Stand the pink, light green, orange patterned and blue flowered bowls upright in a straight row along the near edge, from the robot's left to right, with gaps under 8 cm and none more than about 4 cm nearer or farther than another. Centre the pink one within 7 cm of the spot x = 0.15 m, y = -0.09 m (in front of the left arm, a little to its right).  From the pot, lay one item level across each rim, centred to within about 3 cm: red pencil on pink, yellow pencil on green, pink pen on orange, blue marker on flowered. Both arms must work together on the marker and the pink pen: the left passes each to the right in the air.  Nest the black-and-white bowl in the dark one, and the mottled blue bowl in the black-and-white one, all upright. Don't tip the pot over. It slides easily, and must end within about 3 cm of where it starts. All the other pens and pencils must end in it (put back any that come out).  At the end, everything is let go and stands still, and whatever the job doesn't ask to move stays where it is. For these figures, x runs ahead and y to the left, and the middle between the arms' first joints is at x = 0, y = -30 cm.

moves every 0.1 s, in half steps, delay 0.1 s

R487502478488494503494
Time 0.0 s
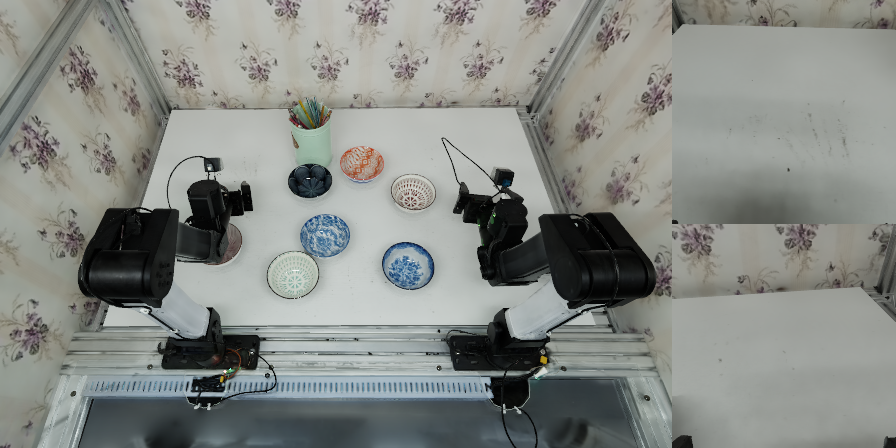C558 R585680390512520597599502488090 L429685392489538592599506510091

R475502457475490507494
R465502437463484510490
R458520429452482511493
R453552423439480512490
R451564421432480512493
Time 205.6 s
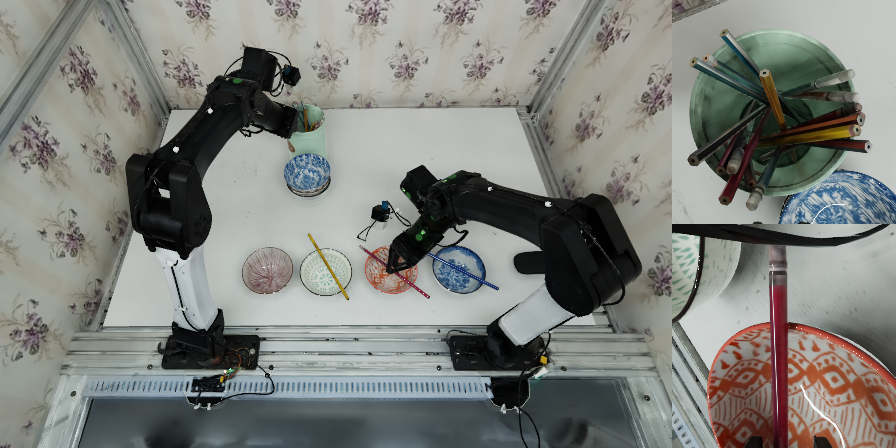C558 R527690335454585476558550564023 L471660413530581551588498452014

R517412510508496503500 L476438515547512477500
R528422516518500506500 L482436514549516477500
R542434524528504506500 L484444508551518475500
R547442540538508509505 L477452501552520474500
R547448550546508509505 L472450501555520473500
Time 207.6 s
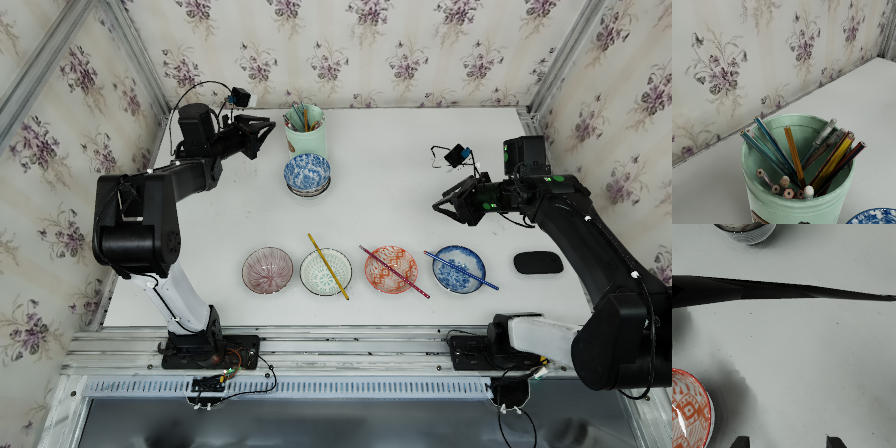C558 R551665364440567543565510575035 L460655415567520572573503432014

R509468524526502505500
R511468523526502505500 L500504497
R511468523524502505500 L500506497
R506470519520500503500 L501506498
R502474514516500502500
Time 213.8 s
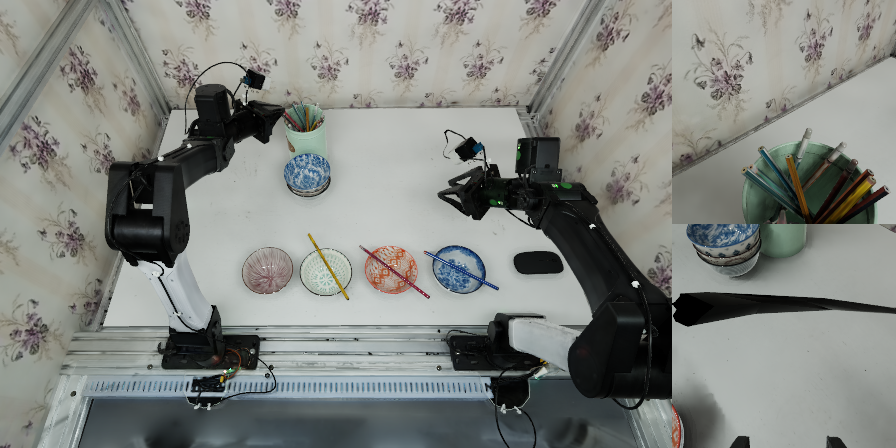C558 R553660369439558554566500575035 L466651423563526573576501435005

L469426467474466488496
L460422470470460480496
L456416475468458476496
L451418479466460472496
L447424481463462473496
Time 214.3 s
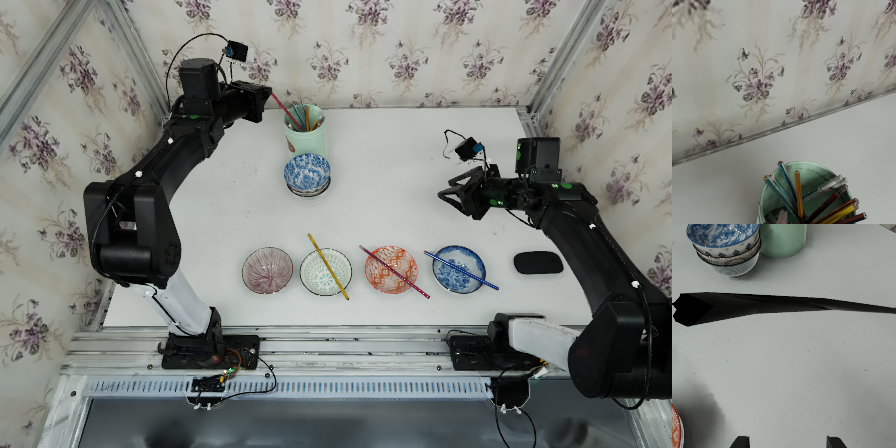C558 R553660369439558554566500575035 L461635421549531581587486452005

L443436483459464472496
L438442484454466471496
L432456487450468470496
L436480492445470469496
L449530465438480469496
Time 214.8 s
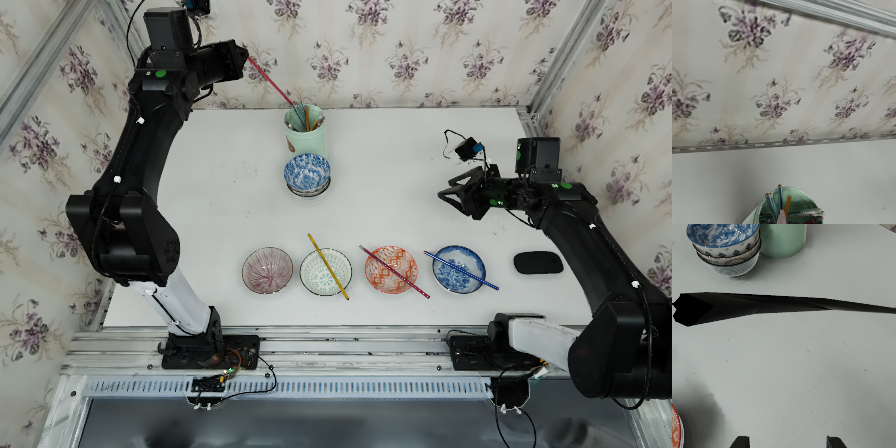C558 R553660369439558554566500575035 L452613421539536585590465473005

L463564433435488470495
L477584406439498472495
L491574394449504475495
L503562385458508476495
L507534406471508481495
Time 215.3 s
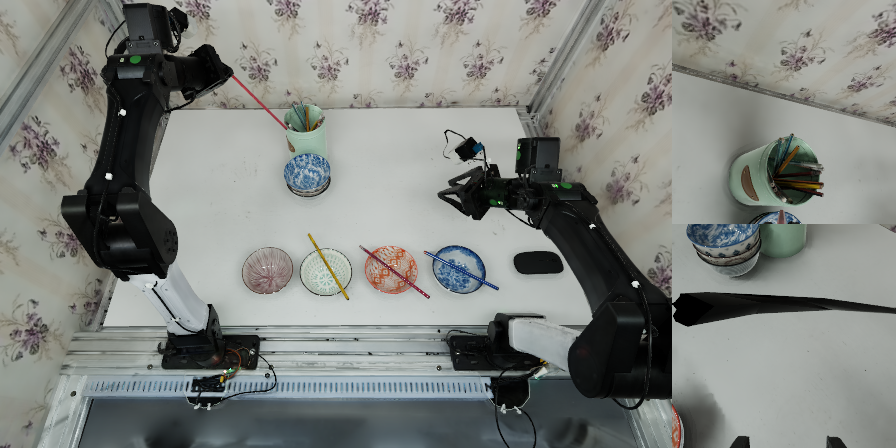C558 R553660369439558554566500575035 L445623413540556573584446495005

L508528409476508482495
L505534409474510481495
L502550397468510479495
L503536415476508482495
L508536412476510482495
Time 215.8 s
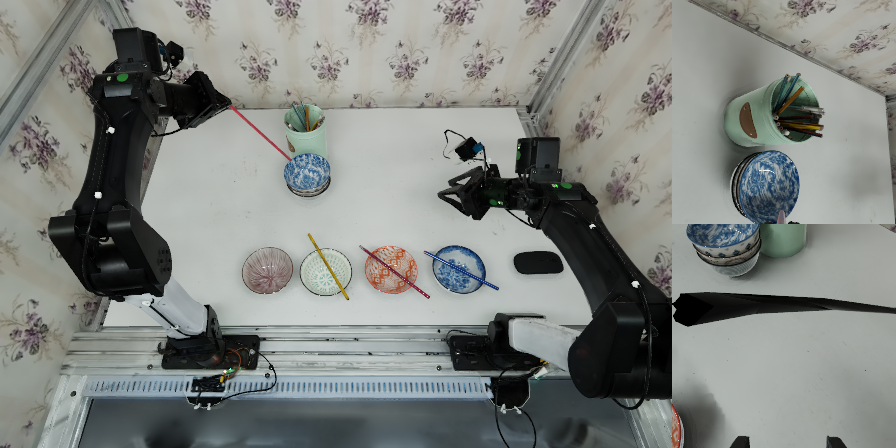C558 R553660369439558554566500575035 L444629399548562563578437503005

L509538407474512481495
L506546398471512479495
L507552393468512476495
L513554392466514475495
L515548399469514475495
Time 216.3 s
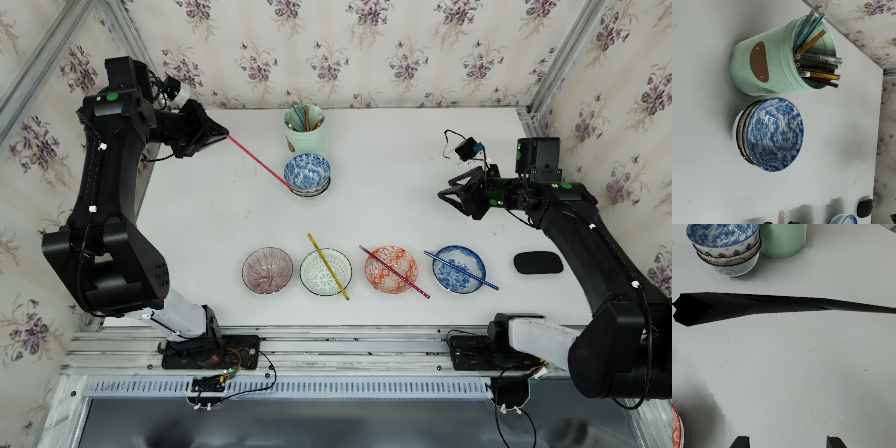C558 R553660369439558554566500575035 L442638386556566551571431512005

L517550400467514473495
L516552398466516472495
L518544409472514474495
L518546409469514472495
L521550408465514469495
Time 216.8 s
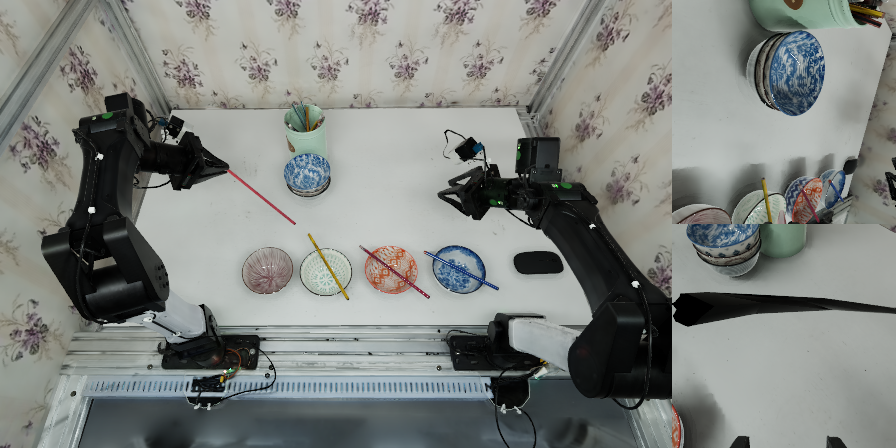C558 R553660369439558554566500575035 L442648373566567536563426522005

L518540421469512472495
L520548423464512468495
L521554421461512466495
L521542428465510469495
L521540428465510469495
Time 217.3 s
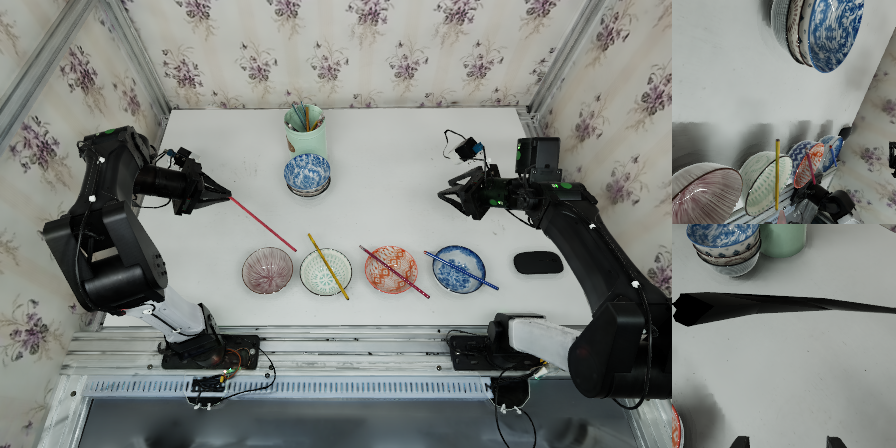C558 R553660369439558554566500575035 L442659363575563520556424533005

L521532431468508469495
L520532433467506468495
L520530440470504473495
L520522453478504476495
L520516460483502480495
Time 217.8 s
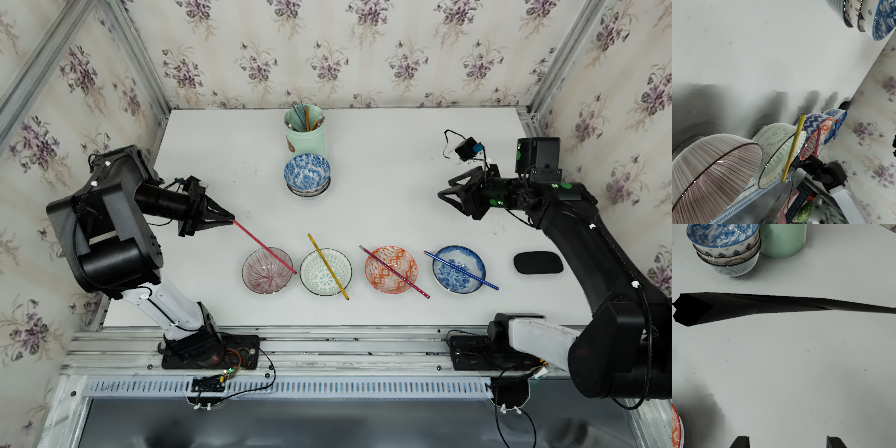C558 R553660369439558554566500575035 L442669356582557507550424542005

L518512466484500481495
L515508469485498484495
L513506472486498485495
L513504472486498485495
L514506471486498485495
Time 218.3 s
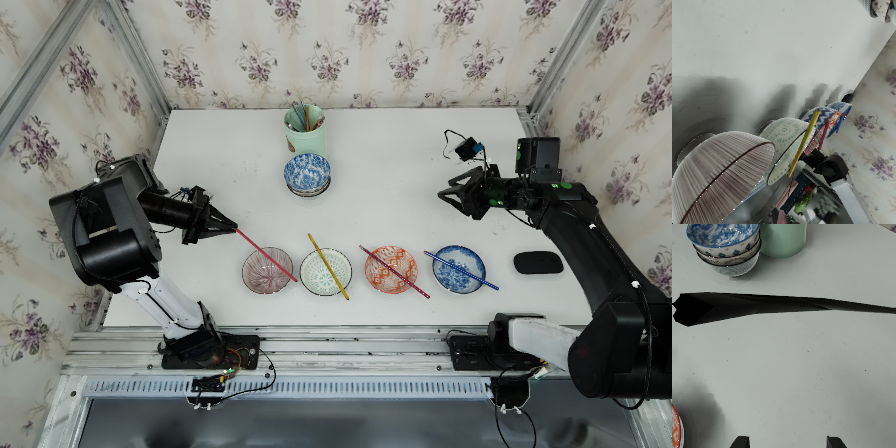C558 R553660369439558554566500575035 L443673354583555504548424544005

L514506471486498485495
L516500472486498485495
L513494475488498486495
L513490475488498486495
L513488475488498486495
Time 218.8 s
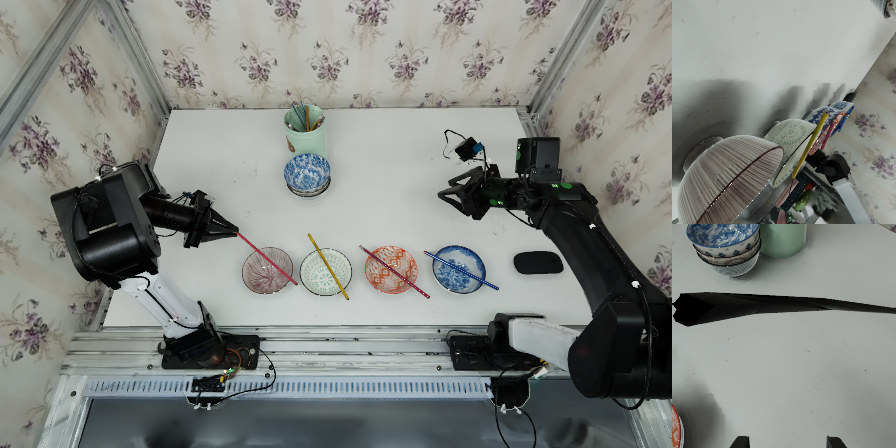C558 R553660369439558554566500575035 L443676353584554503548424544005

L515488474488496486495
L515486474488496486495
L514486478487498488495
L512484484490498490495
L508486489493498492495
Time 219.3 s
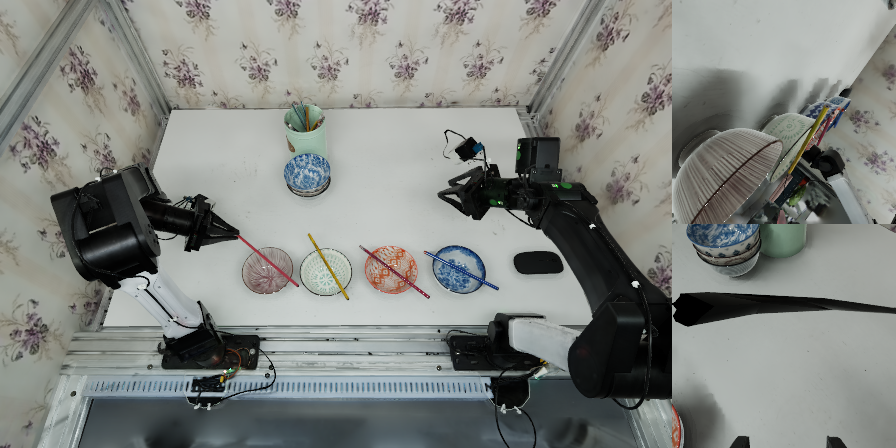C558 R553660369439558554566500575035 L443676351586551502545424546005

L506490492495500496495
L502494494
hold
hold
hold
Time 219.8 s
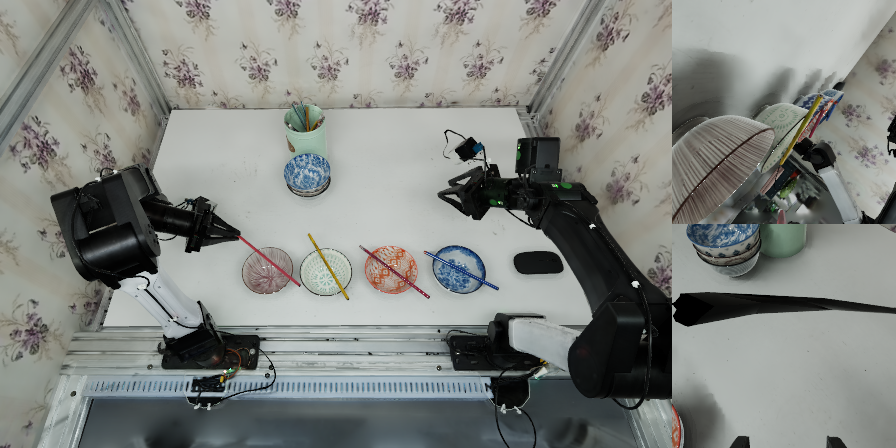C558 R553660369439558554566500575035 L444675350587549501542424549005

hold
L493520500
L488534499
L488538499
L490544500
L494546501
L494546501
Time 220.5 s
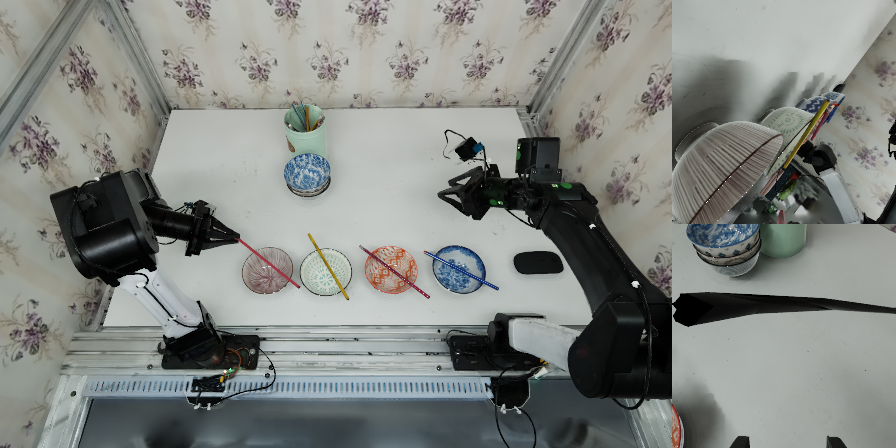C558 R553660369439558554566500575035 L444678350588548502541423549005

L494540501
L493536502
L494536501
L494536501
L496536499
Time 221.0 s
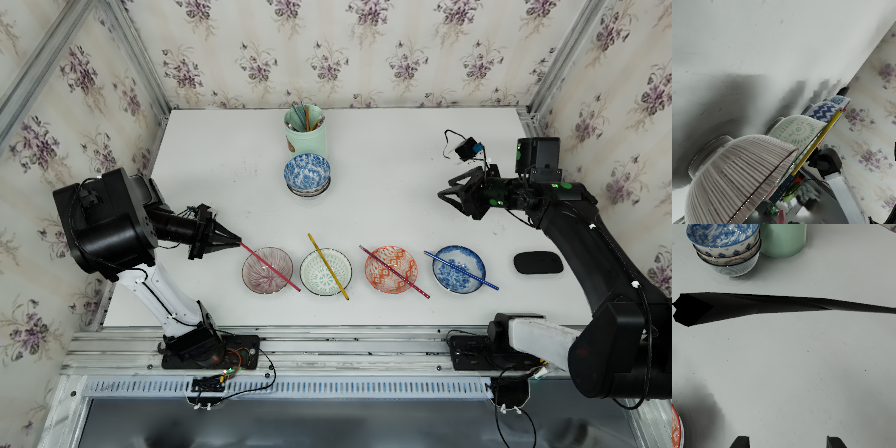C558 R553660369439558554566500575035 L443682350588548502541423549005

L496532499
L496526499
L496522499
L496520499498502503518
L497518498496502502518
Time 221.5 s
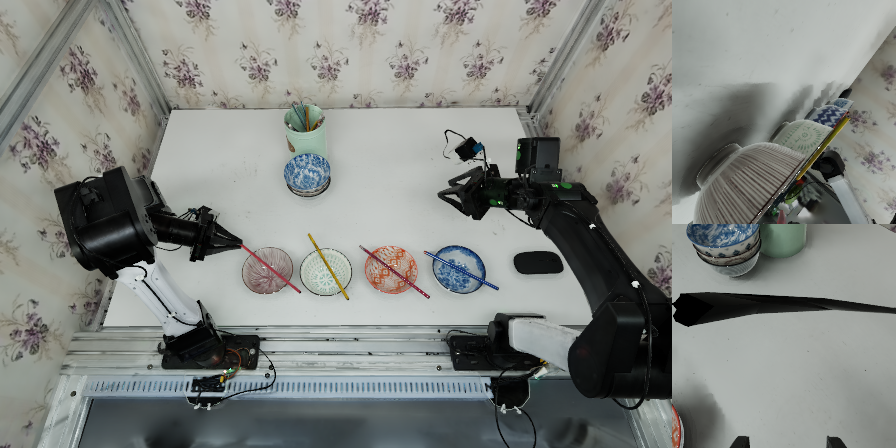C558 R553660369439558554566500575035 L443684350587548502542423548006

L497518498496502502515
L497514498
L497510498
L498504499
hold
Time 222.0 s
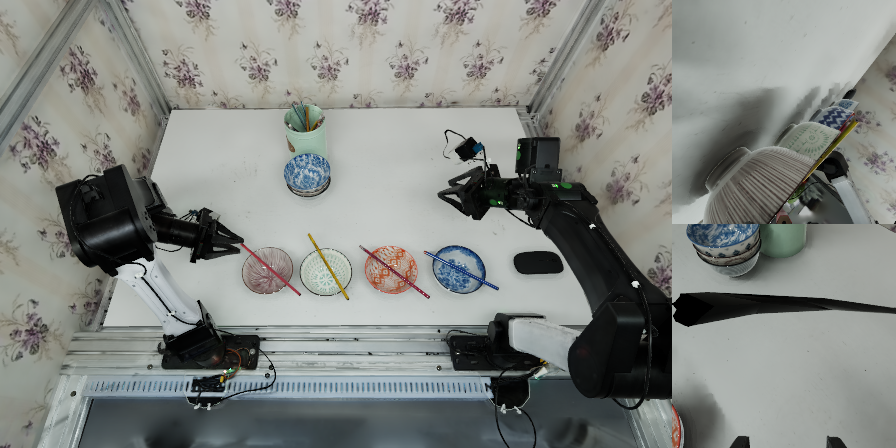C558 R553660369439558554566500575035 L443686350587549501543424549022

hold
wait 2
L480488503
L462478504
L456460519508504509500
L463448530519508519500
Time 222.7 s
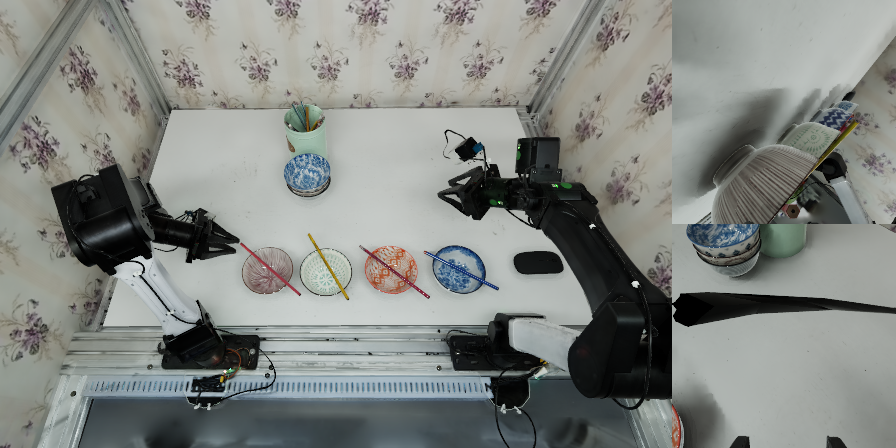C558 R553660369439558554566500575035 L439686350587550502542424550022

L477438535527512525500
L481434539530512530500
L486430542533514532500
L487432545532514534500
L487436545529512534500
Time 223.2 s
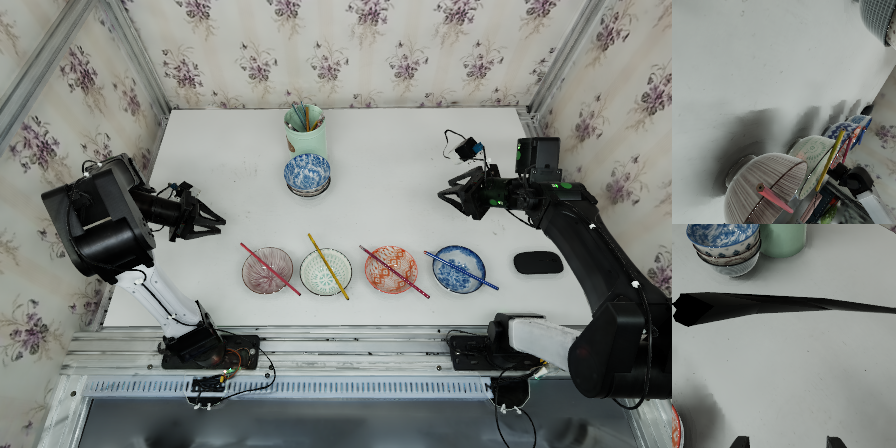C558 R553660369439558554566500575035 L433677358578562507557425534022

L485436546529510534500
L485436546531510535500
L483434550534510535500
L488448536527506527500
L492464524520504517500
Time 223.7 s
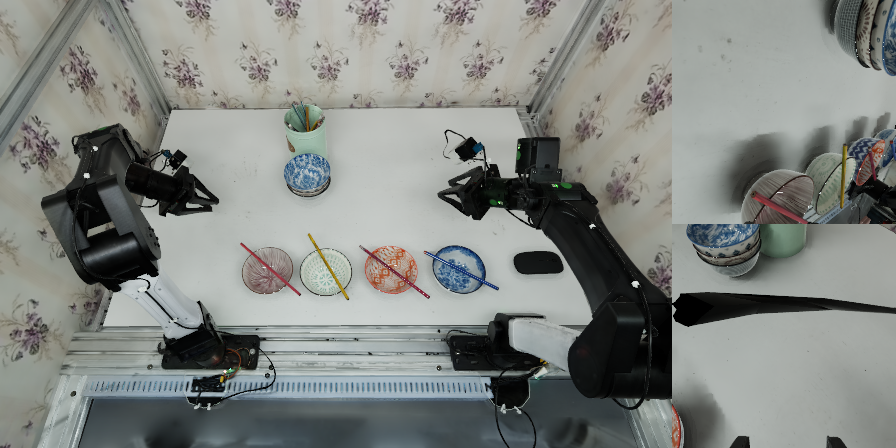C558 R553660369439558554566500575035 L430668366565575513573434518022

L498478513513502510500
L500480513511502508500
L500480513512502507500
L500480513512502507500
L500480513511502506500
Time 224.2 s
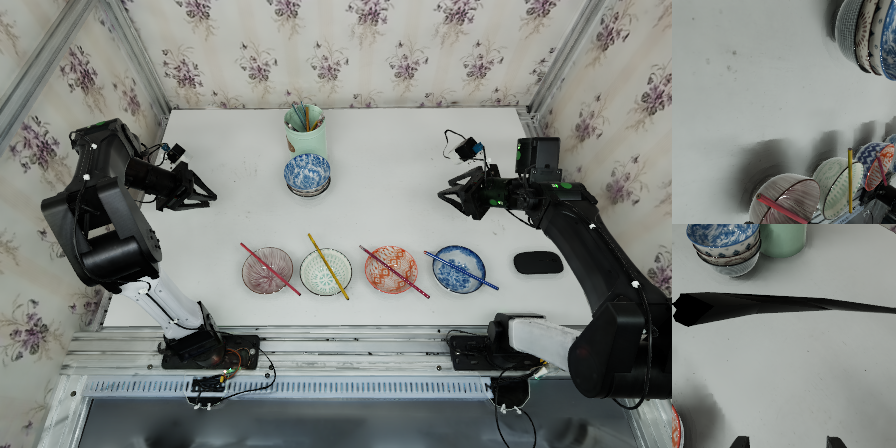C558 R553660369439558554566500575035 L429666367562577515575436515022

L500482510509500504500
L500490507
hold
hold
hold
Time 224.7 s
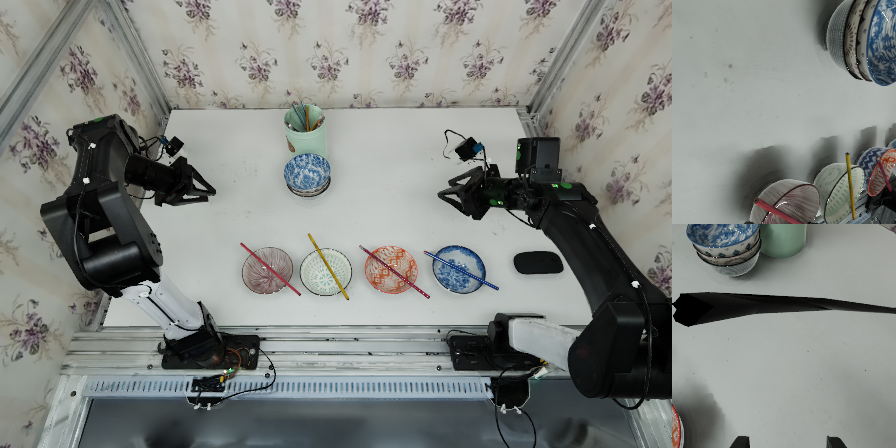C558 R553660369439558554566500575035 L429664369560578518577437512022

hold
hold
hold
hold
hold
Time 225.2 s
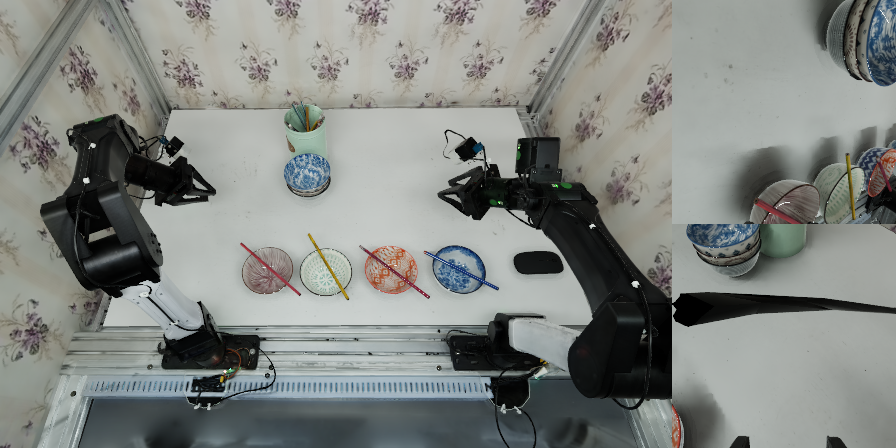C558 R553660369439558554566500575035 L429664369560578518577437512022

hold
hold
hold
hold
hold
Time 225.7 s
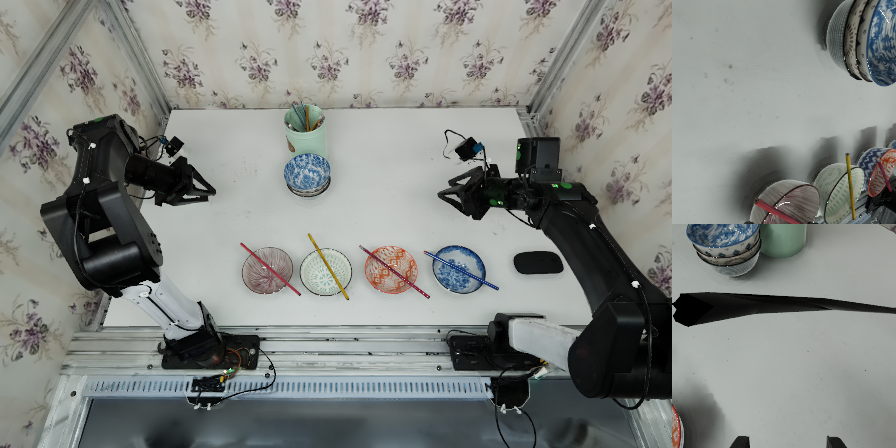C558 R553660369439558554566500575035 L429664369560578518577437512022

hold
hold
hold
hold
hold
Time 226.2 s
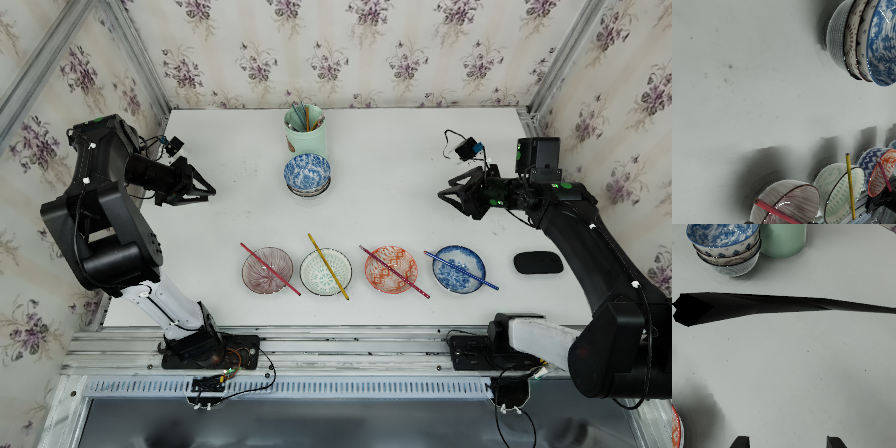C558 R553660369439558554566500575035 L429664369560578518577437512022

done
